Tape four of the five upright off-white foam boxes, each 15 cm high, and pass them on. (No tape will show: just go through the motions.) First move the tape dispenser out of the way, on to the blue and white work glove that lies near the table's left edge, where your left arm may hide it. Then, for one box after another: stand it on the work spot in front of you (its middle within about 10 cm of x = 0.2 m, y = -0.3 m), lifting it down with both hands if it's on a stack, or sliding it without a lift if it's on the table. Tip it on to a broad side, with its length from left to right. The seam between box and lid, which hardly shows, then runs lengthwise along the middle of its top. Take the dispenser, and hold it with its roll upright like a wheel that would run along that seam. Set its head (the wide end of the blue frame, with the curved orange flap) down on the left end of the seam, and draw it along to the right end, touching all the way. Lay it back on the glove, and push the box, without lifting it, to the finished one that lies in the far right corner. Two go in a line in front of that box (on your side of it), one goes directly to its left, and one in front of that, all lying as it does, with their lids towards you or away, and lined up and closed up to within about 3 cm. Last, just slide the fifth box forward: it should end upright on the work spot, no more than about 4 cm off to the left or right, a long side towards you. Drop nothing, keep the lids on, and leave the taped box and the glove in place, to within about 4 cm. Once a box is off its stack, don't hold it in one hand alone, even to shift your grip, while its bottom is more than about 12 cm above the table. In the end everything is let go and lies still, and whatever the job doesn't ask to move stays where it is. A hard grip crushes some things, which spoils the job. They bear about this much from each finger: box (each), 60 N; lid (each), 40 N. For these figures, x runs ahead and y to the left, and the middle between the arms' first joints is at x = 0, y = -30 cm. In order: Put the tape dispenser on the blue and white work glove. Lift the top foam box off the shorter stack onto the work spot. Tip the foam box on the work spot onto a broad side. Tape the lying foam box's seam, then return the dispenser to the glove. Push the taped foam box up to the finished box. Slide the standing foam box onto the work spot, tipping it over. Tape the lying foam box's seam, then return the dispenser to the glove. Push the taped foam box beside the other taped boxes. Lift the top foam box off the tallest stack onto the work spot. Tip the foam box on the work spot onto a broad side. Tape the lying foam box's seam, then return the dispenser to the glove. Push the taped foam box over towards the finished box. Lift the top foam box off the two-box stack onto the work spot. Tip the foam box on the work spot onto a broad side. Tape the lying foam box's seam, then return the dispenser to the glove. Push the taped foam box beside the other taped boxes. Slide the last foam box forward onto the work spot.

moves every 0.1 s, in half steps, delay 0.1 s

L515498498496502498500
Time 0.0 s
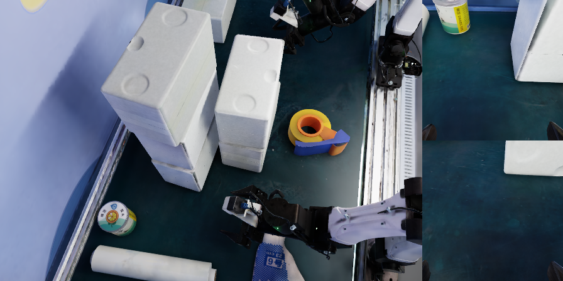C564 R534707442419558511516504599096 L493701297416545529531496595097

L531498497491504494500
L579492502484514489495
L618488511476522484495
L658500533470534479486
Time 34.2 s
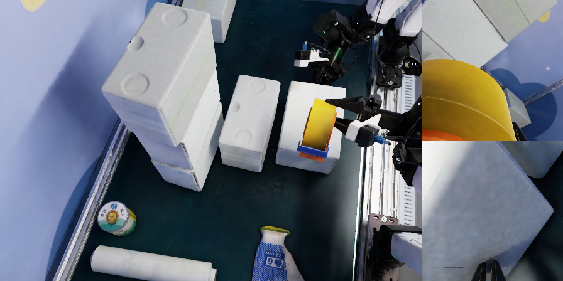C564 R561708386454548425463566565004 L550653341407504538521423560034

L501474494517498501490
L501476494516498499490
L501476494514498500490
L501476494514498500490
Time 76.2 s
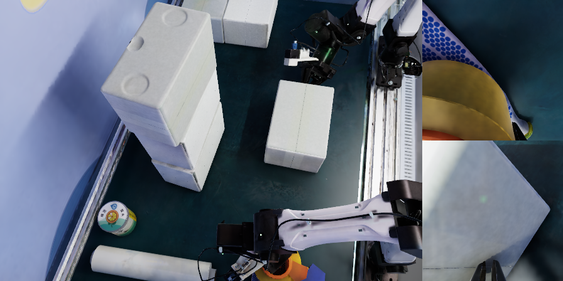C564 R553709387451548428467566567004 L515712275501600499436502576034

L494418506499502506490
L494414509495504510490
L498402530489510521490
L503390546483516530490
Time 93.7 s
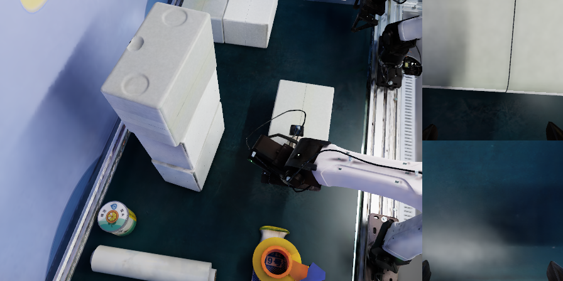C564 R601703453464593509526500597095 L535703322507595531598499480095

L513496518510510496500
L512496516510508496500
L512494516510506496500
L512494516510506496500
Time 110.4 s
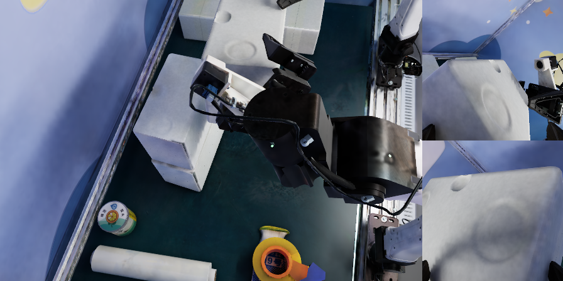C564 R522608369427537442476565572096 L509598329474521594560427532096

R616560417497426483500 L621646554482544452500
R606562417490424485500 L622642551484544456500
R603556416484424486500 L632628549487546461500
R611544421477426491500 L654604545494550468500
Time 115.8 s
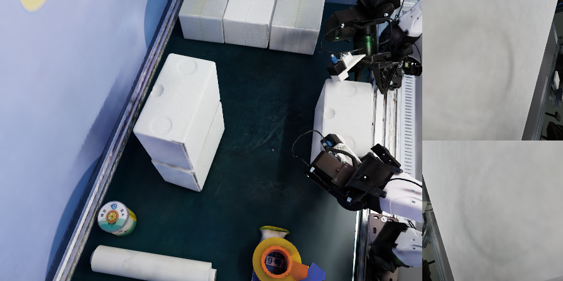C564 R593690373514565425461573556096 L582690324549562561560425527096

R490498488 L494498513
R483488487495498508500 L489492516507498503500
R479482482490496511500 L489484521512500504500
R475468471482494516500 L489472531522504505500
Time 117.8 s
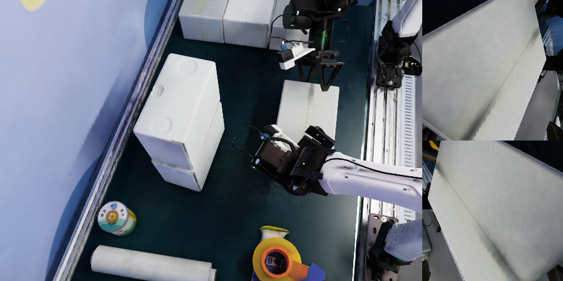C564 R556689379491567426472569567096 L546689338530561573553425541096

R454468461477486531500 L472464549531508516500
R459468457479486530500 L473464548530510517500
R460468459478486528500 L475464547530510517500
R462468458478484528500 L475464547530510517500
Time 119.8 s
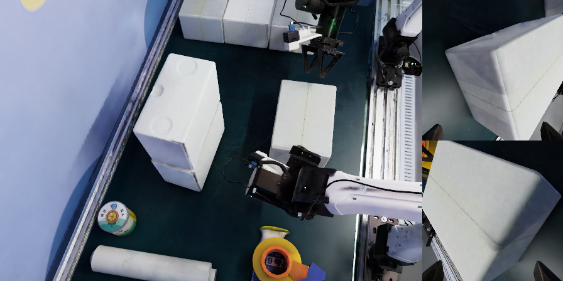C564 R558686390472568433476563574068 L535690323510571570536432564082

R485504547523540507477 L437500381437422478488
R481518545521538508466 L443504375436420477486
R480526543519536512478 L445506372436418477492
R474546533513530518477 L445516367436416474495
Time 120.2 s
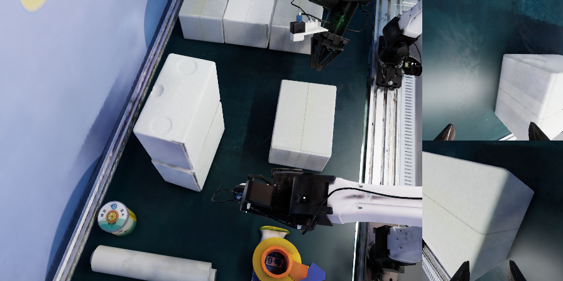C564 R559687394461573444487556582024 L526690308498587550503450587062

R466558524509526522488 L448526365435414472500
R461568510500516526495 L450534368439418475500
R457564499493506533500 L452536372441422478500
R455552486482494540500 L458534385449432483500
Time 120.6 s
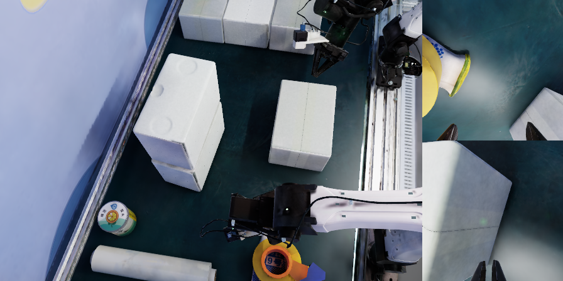C564 R561701397455573449493555584004 L519694292498597524464477590060

R458538475476484544500 L463532396454442487500
R456508476474480545500 L472522418462458493500
R454484479476480548500 L477514437470470498500
R453466485483484544500 L481502455478480502500
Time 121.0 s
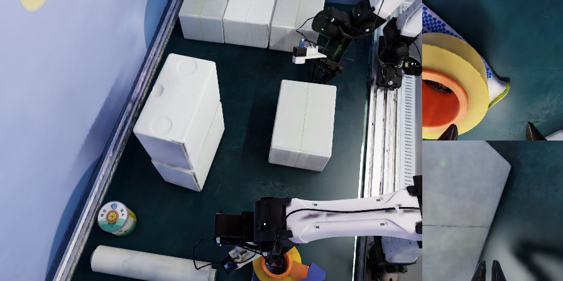C564 R561713393453563438485564576004 L516699280503600508442495581060

R461466491490488537500 L481498467483486503500
R471470495495492527500 L482496471486488504500
R476480499498496520500 L481496474486490504500
R482488502499498513500 L481496474488492503500
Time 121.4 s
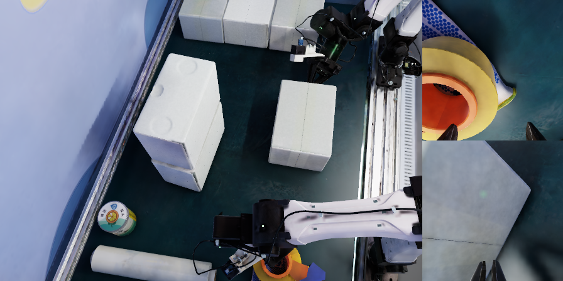C564 R558710392450552431472566570004 L516700279503600505439498579060

R483492503502500511500 L482496476488492503500
R486494504501500509500 L484496479490494504500
R489494502502500506500 L493498485492496503500
R494498502 L496500493
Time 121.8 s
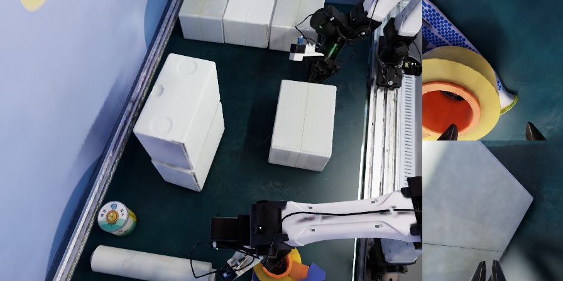C564 R557709392448550430469565570004 L514700276502600501436500577060

R497498502 L496500498
hold
hold
hold
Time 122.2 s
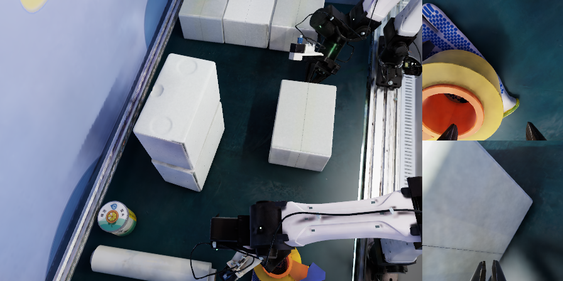C564 R556709392448550431468564570004 L513699275501600499436502577060

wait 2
R497500495 L506518501502498499500
R496500490 L513534501
R493500481 L514558500
R491500475502504499500 L517574501
R488500477 L508564502
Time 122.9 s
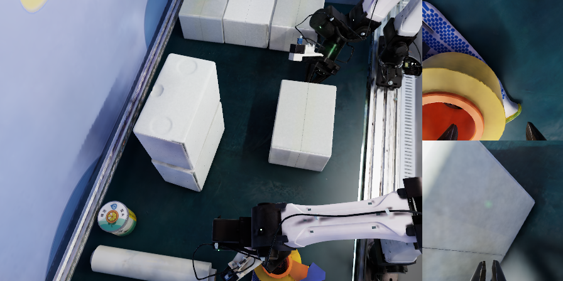C564 R556709390449549430468564569004 L514704275501600499435502576060

R487500487503508501500 L501552502
R489502498502508499500 L499530503
R493502500502506499500 L502518503
R496502500 L508512502
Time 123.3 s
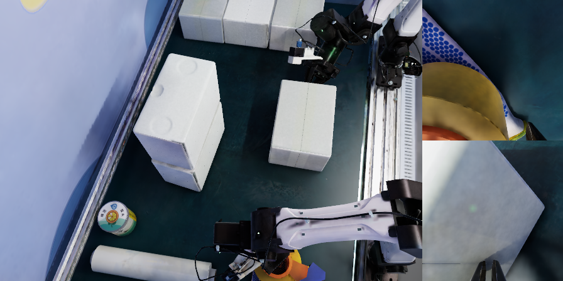C564 R555708388448550431468564570004 L514711275501600499435501576060

R496502498 L513512501
R496502498 L515510502
L513508501
L508504502
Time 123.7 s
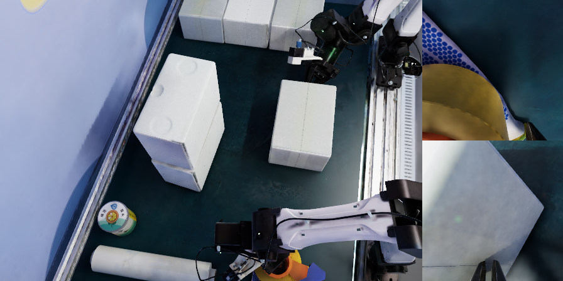C564 R555708388447550431469564570004 L514712275501600499435501576060

L504502502
hold
hold
hold
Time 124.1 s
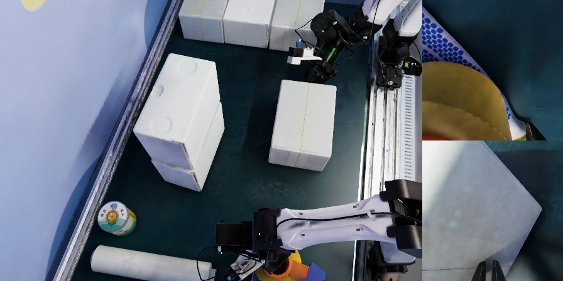C564 R554709388447550432470564571004 L515712275502600500435501576060

L501498502500498500460
L500498500500498500460
L500498500500500500479
L500498500498500501487
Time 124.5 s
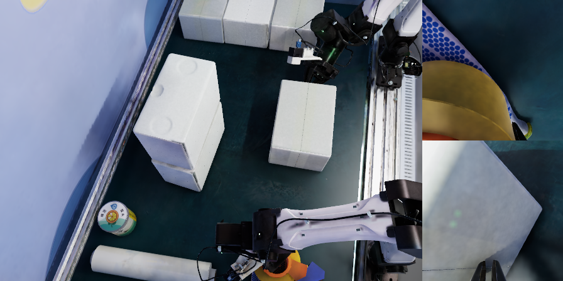C564 R554709388447550432470564571004 L515712275502600500435501576034

L500498500500500500487
L500498500500500500487
L497464499499500503490
L494430502
L492418505499500506490
L489414509498502511490
L499406529496504519490
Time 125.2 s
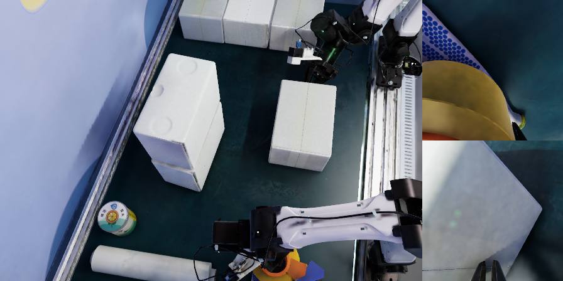C564 R554709388447550432470564571004 L513707276501600500434500575034

L506398551494506525490
L512372580494508544490
L514350593495508563490
L523350597499506581490
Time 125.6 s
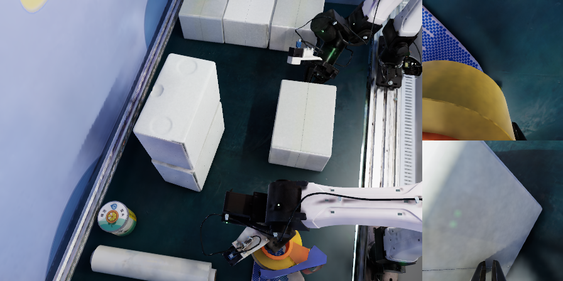C564 R554709388447550432470564571004 L515693287487599501440491579034

L529364591505504587490
L524388579512500590490
L510396576519498594490
L496390580530498600490
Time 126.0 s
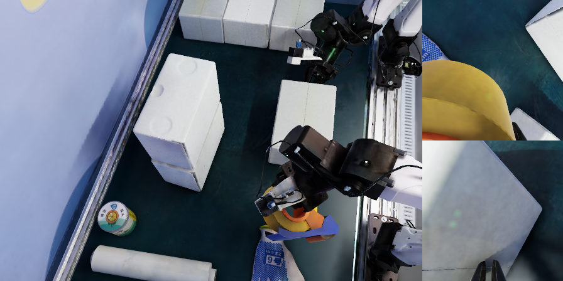C564 R554709388447550432470564571004 L525676304451587508458468585034

L493378587539498603490
L498358594549496604490
L506342600556494604490
L521332593563490595490
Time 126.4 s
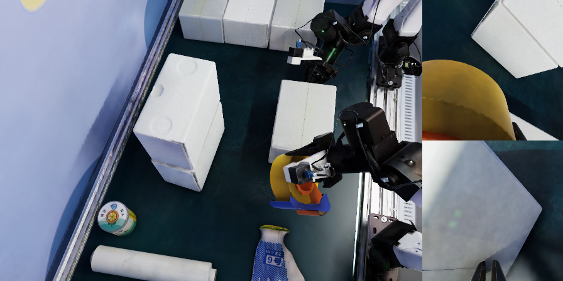C564 R554709388447550432470564571004 L532668320424559526486446583034

L535326582567484588490
L537336559565478570490
L536354541559476553490
L524394520550474535490
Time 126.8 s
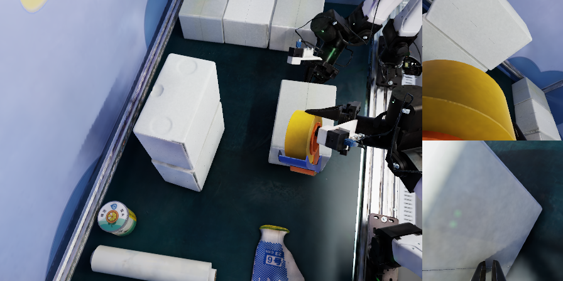C564 R554709388447550432470564571004 L541654338411521541515429568034

L517428508541478524490
L508468502530482514490
L503494501523486509490
L501500502520488506490
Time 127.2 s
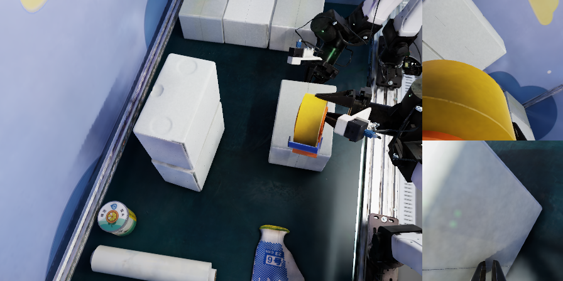C564 R554709388447550432470564571004 L544650342407506537519423560034

L502498503518492505490
L501484502517494504490
L501472497517496504490
L500468496517496504490
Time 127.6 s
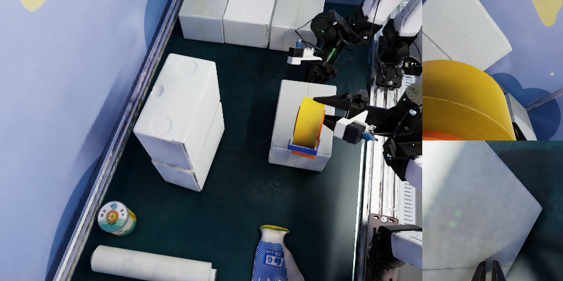C564 R554709388447550432470564571004 L544654343406505534518422560034

L500470496514498503490
L501474494511498502490
L501476497509498504490
L501478497508498502490
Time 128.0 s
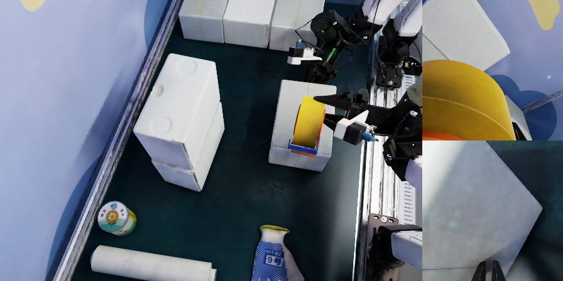C564 R554709388447550432470564571004 L544653343406503534518420557034

L501482497507498503490
L502486499
L502490499
L500494500
